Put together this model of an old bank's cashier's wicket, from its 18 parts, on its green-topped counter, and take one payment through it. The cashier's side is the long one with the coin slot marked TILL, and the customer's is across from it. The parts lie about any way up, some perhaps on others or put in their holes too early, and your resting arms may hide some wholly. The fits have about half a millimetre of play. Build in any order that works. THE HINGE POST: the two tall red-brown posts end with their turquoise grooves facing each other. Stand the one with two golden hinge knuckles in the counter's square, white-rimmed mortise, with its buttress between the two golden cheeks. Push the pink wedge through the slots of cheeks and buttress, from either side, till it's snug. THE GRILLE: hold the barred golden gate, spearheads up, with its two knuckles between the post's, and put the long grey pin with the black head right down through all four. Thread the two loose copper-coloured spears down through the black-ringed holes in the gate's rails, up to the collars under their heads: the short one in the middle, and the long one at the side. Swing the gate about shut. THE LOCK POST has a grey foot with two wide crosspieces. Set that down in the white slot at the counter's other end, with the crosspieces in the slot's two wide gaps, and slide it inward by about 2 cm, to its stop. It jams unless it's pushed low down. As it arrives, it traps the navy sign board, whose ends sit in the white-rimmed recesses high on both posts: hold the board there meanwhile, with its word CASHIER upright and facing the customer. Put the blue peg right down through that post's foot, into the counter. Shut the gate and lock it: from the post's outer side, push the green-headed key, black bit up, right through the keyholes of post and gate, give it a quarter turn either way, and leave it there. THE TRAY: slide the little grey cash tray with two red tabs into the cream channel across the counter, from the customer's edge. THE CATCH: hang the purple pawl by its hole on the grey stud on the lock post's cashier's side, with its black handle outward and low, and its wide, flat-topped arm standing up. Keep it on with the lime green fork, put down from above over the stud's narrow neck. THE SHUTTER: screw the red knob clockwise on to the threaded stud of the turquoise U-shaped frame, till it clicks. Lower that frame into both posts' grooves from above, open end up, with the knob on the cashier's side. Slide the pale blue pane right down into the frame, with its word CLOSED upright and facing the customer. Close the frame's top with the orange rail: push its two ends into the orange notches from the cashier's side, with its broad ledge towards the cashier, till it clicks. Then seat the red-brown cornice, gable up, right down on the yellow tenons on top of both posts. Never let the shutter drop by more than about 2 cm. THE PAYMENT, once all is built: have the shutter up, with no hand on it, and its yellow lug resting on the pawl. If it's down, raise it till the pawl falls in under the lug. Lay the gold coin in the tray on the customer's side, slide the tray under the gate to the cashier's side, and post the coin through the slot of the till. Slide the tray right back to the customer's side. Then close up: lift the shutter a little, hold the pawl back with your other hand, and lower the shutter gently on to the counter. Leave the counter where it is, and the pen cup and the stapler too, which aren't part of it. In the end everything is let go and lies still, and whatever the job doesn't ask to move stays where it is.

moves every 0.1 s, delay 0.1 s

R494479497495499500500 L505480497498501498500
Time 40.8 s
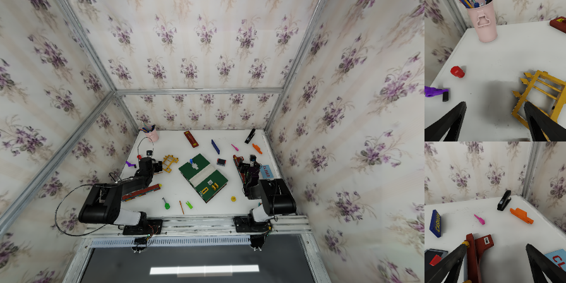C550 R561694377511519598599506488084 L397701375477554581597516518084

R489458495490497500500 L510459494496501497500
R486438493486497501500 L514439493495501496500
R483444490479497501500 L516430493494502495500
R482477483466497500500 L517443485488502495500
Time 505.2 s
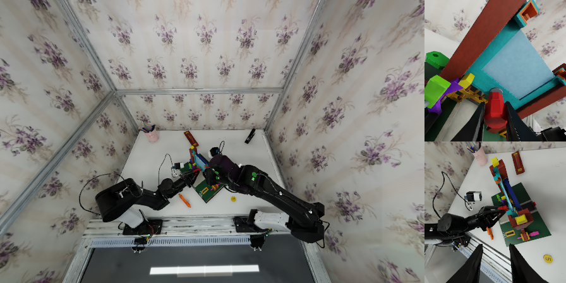C550 R494644326447569549584536540036 L479679347574500567553438441027

L500500501559498552490
L500499501559498552490
L501499501559498552490
L501499501559498552490
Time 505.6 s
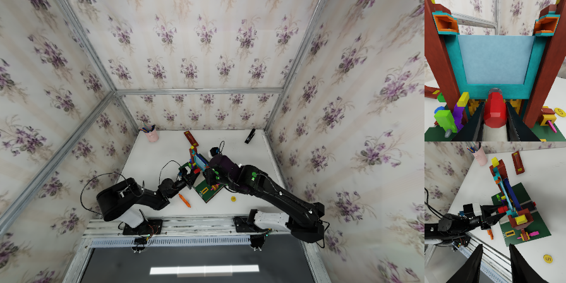C550 R494644326447569549584536540036 L479680347574500567567509426027

L501499501559498551490
L501499500558498551490
L501499500558498551490
L501499500558498551490
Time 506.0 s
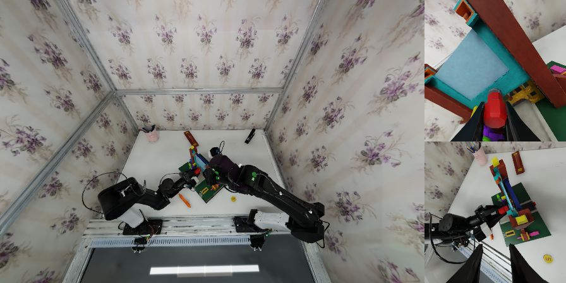C550 R494644326447569549584536540036 L479680348574500567544575451027

L501499500558498552490
L501499500558498551490
L501500500558499552490
L501500500542499537490
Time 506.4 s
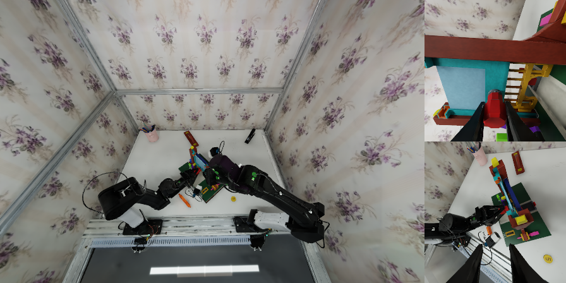C550 R494644326447569549584536540036 L479679348573500568497600503027

L501500500525500523490
L501500499512500511490
L501500499505501505490
hold
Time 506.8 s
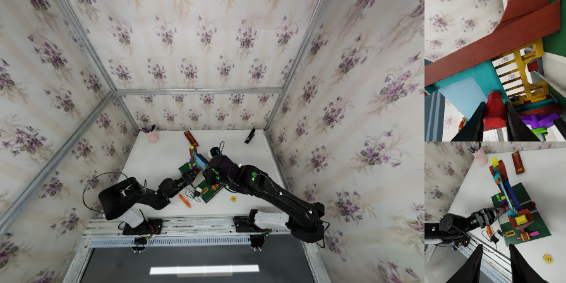C550 R494644326447569549584536540036 L479679348573499568473591530027

hold
hold
hold
L501500499499501500520
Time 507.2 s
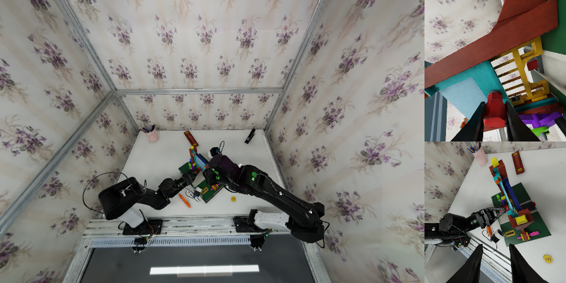C550 R494644326447569549584536540036 L479679348573499568471590532027

L501500499499501500520
L501501499499501500518
hold
hold
